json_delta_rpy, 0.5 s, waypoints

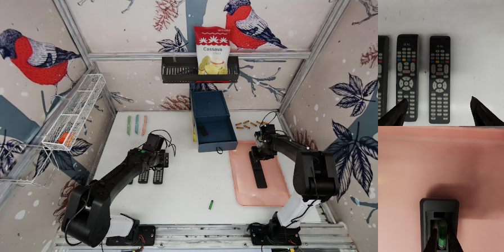R 363 -311 37, 24 2 -97, 2 -100 -1, 16. L 307 218 106, 45 1 -89, 0 -100 -1, 79. Camera -116 53 880, 64 1 -77, 0 -100 -1

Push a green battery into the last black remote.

{"right": {"position": {"x": 2.5, "y": 0.4, "z": 18.7}, "rotation": {"roll": -0.6, "pitch": 7.0, "yaw": -0.1}, "grip": 0.15}, "left": {"rotation": {"roll": 0.0, "pitch": -0.1, "yaw": 0.0}}}
